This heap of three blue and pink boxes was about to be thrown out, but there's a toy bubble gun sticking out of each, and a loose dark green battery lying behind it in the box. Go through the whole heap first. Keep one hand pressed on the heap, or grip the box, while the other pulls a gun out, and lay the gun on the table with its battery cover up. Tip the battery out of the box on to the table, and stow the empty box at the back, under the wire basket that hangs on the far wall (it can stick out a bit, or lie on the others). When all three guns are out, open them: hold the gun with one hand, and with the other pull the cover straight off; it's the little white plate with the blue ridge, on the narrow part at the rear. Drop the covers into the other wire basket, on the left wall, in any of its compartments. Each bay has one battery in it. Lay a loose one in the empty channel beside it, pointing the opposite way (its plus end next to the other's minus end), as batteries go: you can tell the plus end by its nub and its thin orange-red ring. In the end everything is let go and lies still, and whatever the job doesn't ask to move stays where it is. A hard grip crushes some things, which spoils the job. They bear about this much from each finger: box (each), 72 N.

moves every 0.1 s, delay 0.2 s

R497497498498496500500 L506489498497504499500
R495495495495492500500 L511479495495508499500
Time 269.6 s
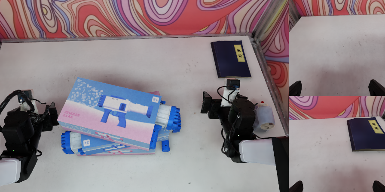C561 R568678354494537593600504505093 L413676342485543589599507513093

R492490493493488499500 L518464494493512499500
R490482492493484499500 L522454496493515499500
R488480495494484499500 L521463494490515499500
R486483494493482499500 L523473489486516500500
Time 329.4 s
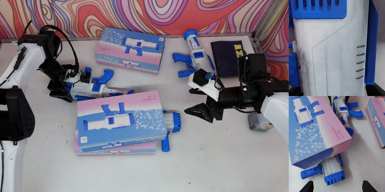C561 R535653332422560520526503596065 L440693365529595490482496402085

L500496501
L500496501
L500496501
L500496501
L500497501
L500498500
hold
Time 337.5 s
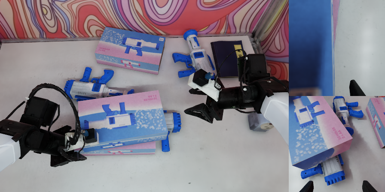C561 R535653332422560519526503596065 L459678303551586504513497401040

hold
L500499500501500500460
L500499500501500500460
L500499500501500500482
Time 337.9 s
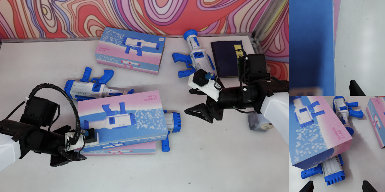C561 R535653332422560519526503596065 L459678303551586504513497401029

hold
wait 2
L500484497500500496499
L500469493501500492499
L492459505500493490499
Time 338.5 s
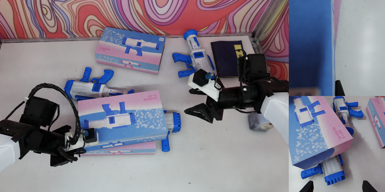C561 R535653332422560519526503596065 L459678303551586505513498401002

L486453520499487488499
L481461533498483489499
L480473535496482490499
L487486525494487492499
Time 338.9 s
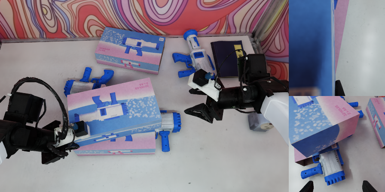C561 R535653332422560519526503596065 L454668307554583512523499403002

L487492526494487492499
L485491531496485491499
L487490529497487492499
L485491534499485492499
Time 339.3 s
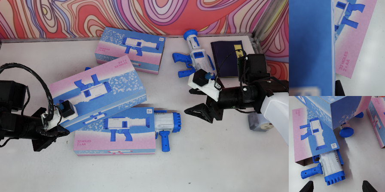C561 R535653332422560519526503596065 L446665315554582518540494408002

L485493538500484492499
L486494536501486492499
L484500538502485492499
L484505540503485492499
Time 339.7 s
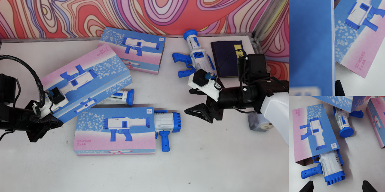C561 R535653332422560519526503596065 L441666322554581522552488416002

L485506539503486492499
L484514537504487491499
L485519535506488489499
L486520530507490489499
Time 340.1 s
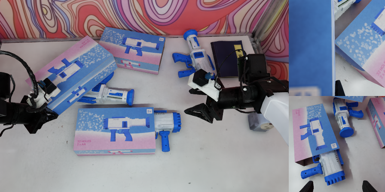C561 R535653332422560519526503596065 L433670331552580530567484427002

L491520520509494486499
L494516514511498484499
L498508511513501485499
L500503511514502487499
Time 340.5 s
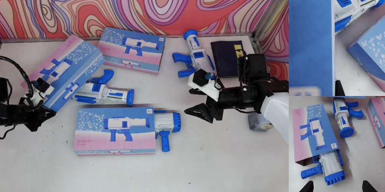C561 R535653332422560519526503596065 L428678336553576537573480435002

L502499510514503489499
L503498509514504490499
L501499508513503490499
L501501506513503491499
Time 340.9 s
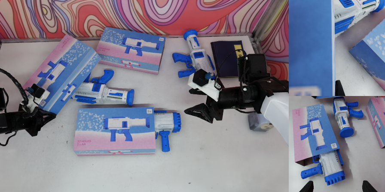C561 R535653332422560519526503596065 L427683336560567544573477435002

L501499505513503491499
L501497505514503491499
L500494505515502490499
L499494505516502490499
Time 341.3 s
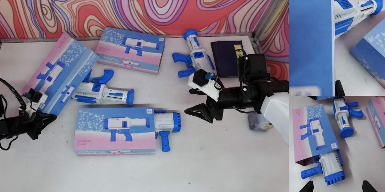C561 R535653332422560519526503596065 L427685336564559549571478433002

L500494505518502489499
L500493505519502489499
L501492505520501490499
L501490507521501491499
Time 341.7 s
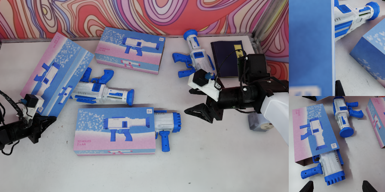C561 R535653332422560519526503596065 L426686335567550555571479433002

L501488508522501493499
L501488509521500494499
L500487508520500495499
L500486508520500495499
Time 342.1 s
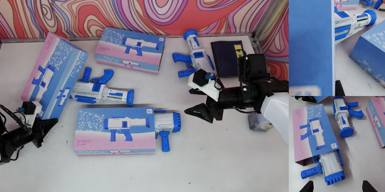C561 R535653332422560519526503596065 L427688335569537562571481432002

L499485507520501495499
L499485506520501495499
L499484504517502497499
L498483503514502499499
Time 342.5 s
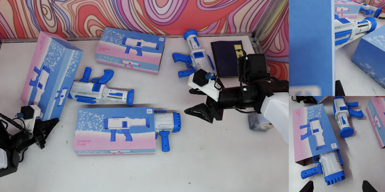C561 R535653332422560519526503596065 L427689335569526568572484433002

L498483503512502501499
L498488502509502501499
L499492500507502501499
L499495500505502501499
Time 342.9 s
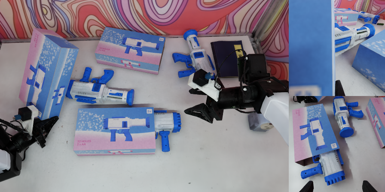C561 R535653332422560519526503596065 L427686336569518570572488432002

L499497500504502501499
hold
hold
hold
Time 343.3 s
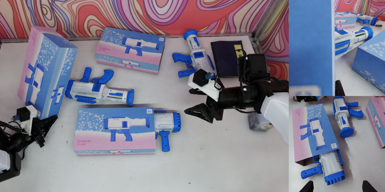C561 R535653332422560519526503596065 L427685336570516569571491430002

hold
hold
hold
hold
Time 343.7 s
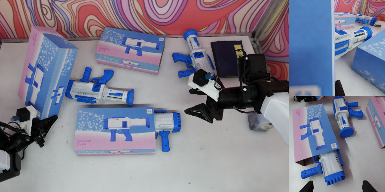C561 R535653332422560519526503596065 L427684336571515569571492430002

hold
hold
L500485500
L500469500498500501499
L502459502496504506499
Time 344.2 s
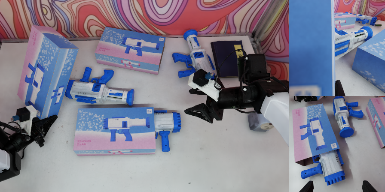C561 R535653332422560519526503596065 L427684336571515569570492430002

L504457503493508512499
L510475505487511515499
L517496503479512516499
L527510506475512517499
